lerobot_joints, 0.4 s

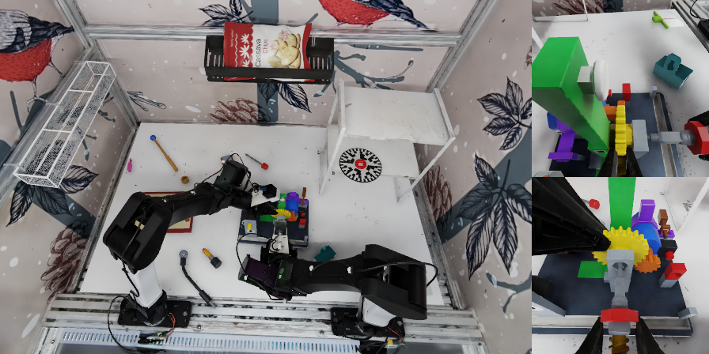R joints 76 93 45 -21 59 66, 211 -49 85, 86 -4 -51, -4 -100 1, 27. L joints -32 106 61 -5 50 42, 296 -29 105, -4 -86 -50, -100 5 0, 8. Camera -108 -19 932, 54 2 -84, 4 -100 0
{"right_j1.pos": 76.4, "right_j2.pos": 93.5, "right_j3.pos": 45.0, "right_j4.pos": -21.2, "right_j5.pos": 58.9, "right_j6.pos": 66.4, "right_grip.pos": 29, "left_j1.pos": -31.5, "left_j2.pos": 105.8, "left_j3.pos": 61.4, "left_j4.pos": -4.7, "left_j5.pos": 50.2, "left_j6.pos": 42.3, "left_grip.pos": 8}

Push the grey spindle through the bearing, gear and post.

{"right_j1.pos": 71.4, "right_j2.pos": 93.2, "right_j3.pos": 43.5, "right_j4.pos": -11.3, "right_j5.pos": 56.6, "right_j6.pos": 56.9, "right_grip.pos": 0, "left_j1.pos": -31.5, "left_j2.pos": 105.9, "left_j3.pos": 62.0, "left_j4.pos": -5.3, "left_j5.pos": 50.3, "left_j6.pos": 42.6, "left_grip.pos": 0}
